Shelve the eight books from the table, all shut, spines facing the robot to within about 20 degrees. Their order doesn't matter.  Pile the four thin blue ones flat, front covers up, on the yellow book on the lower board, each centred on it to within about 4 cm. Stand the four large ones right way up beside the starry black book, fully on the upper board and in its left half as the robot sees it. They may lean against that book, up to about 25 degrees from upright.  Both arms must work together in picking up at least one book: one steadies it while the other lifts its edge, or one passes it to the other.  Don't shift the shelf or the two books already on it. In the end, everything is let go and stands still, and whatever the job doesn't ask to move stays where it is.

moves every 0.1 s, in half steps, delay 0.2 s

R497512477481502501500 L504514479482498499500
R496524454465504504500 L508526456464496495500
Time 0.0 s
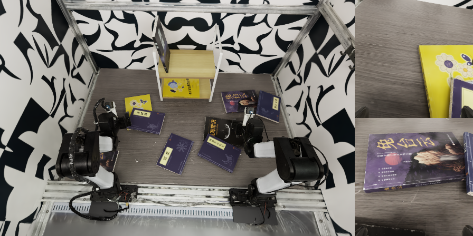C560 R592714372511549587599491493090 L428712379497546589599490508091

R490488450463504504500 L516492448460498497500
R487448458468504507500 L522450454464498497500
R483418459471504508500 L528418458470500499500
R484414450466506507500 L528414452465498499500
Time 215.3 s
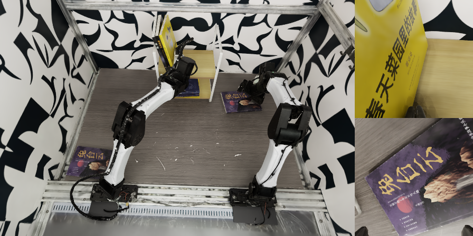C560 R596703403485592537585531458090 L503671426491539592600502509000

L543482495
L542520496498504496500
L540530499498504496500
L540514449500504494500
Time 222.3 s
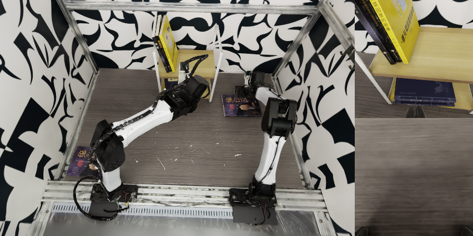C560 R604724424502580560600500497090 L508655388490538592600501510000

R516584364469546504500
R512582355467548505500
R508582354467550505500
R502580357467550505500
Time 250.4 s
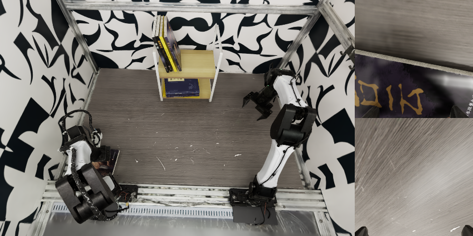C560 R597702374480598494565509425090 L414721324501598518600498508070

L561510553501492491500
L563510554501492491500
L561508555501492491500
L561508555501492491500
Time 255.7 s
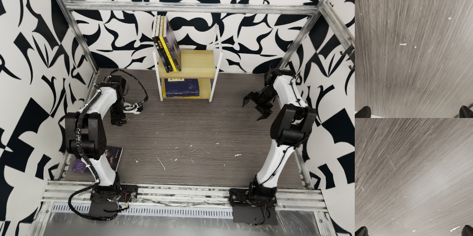C560 R597702374480598494565509425090 L429707371483598507513509401087

L479564496487524501500
L487576484485514500500
L494570479485508500500
L494554481487504499500
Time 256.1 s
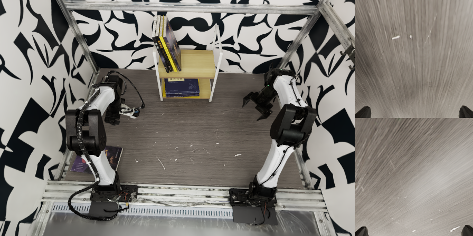C560 R597702374480598494565509425090 L425710372480598506491504401087

L495538487490502497500
L495532487492502497500
L496532484490502497500
L496532484490502497500
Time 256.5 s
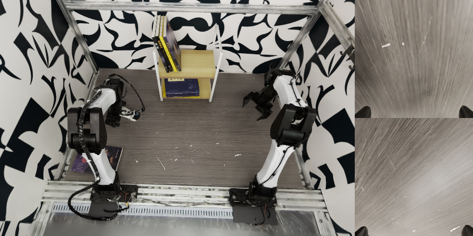C560 R597702374480598494565509425090 L425714372480598505489502401087

L496528484490502497500
L497520488493500499500
L500508494
hold
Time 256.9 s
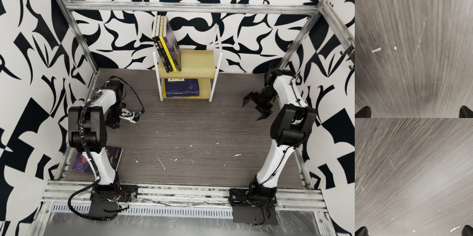C560 R597702374480598494565509425090 L424717371480598502488499401087

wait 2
R493476488504490494500 L516472485505468496500
R485452474506478489500 L528442473509436494500
R467410462517464482500 L550388473524412490500
R452364457527454476500 L566338486540398488500
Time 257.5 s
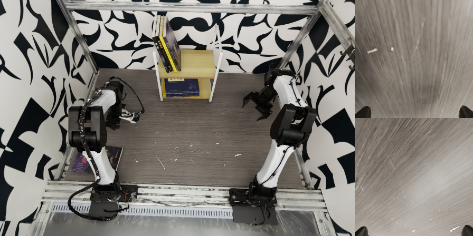C560 R598702373481598493567508426090 L424718368480598499499498400087

R439338456537448474500 L578302505555400482500
R436336455541448474500 L578296507559404476500
R453368465537458479500 L563336500547424477500
R467394477532468483500 L550374497537442479500
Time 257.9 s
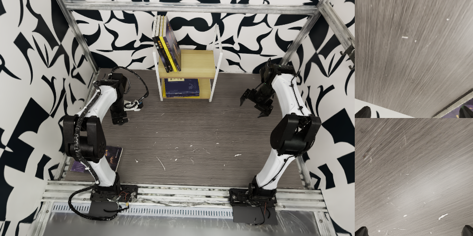C560 R588682367490599504583510446090 L434693369483598514541520411087

R485434489521480489500 L528426495522462485500
R497462497514490492500 L516456496513476490500
R501474502510494494500 L507466497510486494500
R502474504511496495500 L507466501511492495500
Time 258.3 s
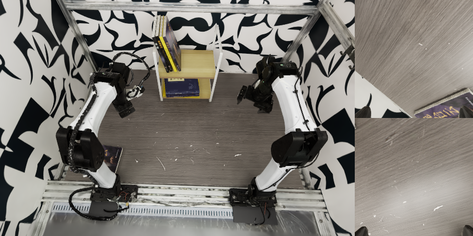C560 R583672364494599512590511458090 L440682369486597522559526424087

R502474504511498495500 L508466503511494495500
R502474506512498497500 L509466505511496495500
R500476506512498497500 L509468505512498497500
R500480504510498498500 L506476504510500498500
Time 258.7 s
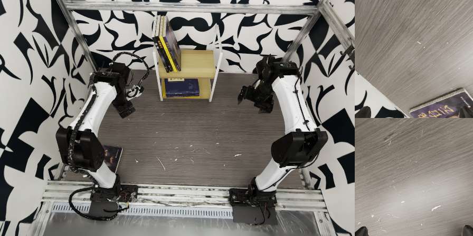C560 R583672363495599512591509459090 L440681368486597521563525426087

R500486504508500499500 L503488501
R498494505
R499500507 L500502504
R498502505 L500502504
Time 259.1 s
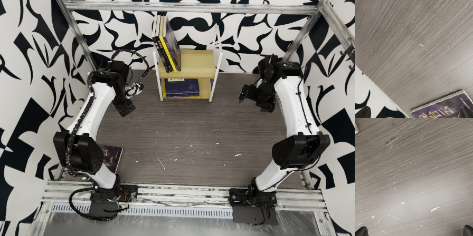C560 R584669363496599516591510459090 L441677368487596526564528428087

R500502504 L500502504
L500502504
L500502504
L500502504
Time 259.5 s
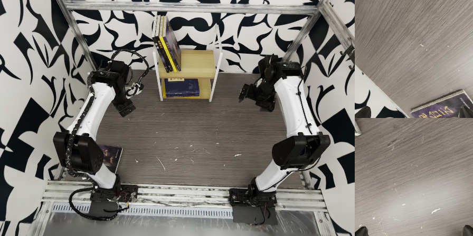C560 R583669364496598518591511460090 L441677368487596526564528428087

L500502504
hold
hold
hold
hold
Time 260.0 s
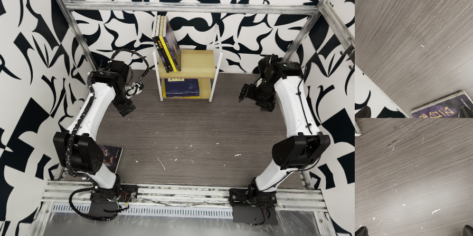C560 R583669364496598518591511460090 L441677369487596526564528428087

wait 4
L484512483496512502500
L467522466494522502500
L435542425493526503476
L407550393491524504476
L396550378495520504463
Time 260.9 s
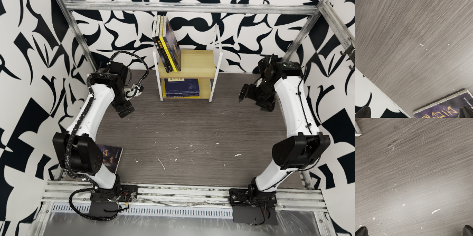C560 R583669364496598518591511460090 L437681365488596524558527423077

L400550381499518503476
L402556387502512504463
L403560388502506504476
L405560394504498505471
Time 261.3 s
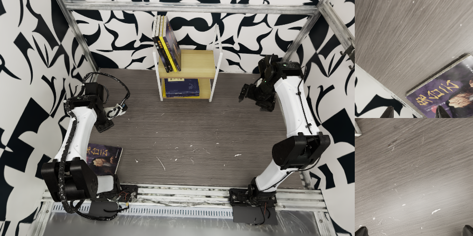C560 R583669364496598518591511460090 L418689344486597521557525422029

L408560397507494506483
L413558404507490508500
L416556411510488509500
L416552415510484509500
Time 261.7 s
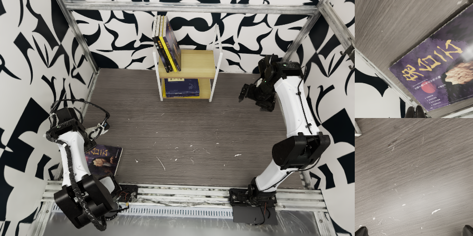C560 R583669364496598518591511460090 L403697327482596520564527428000

L417552417511482511500
L423554423509482511500
L433558430508484510500
L462568449504490500500
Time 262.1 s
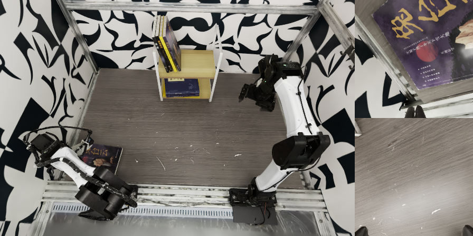C560 R583669364496598518591511460090 L386706308473594518576533444000

L486576465504496494500
L503556486504504494500
L506532498506504498500
L505512507506506500500
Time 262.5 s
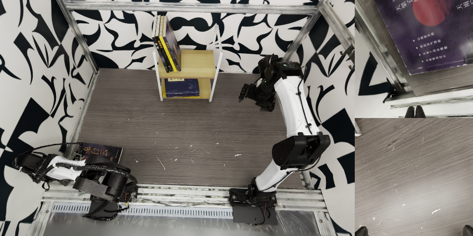C560 R583669364496598518591511460090 L381715300473595516580532450000

L509510505506504498500
L514512503505502496500
L516514502504502494500
L515514500502500495500
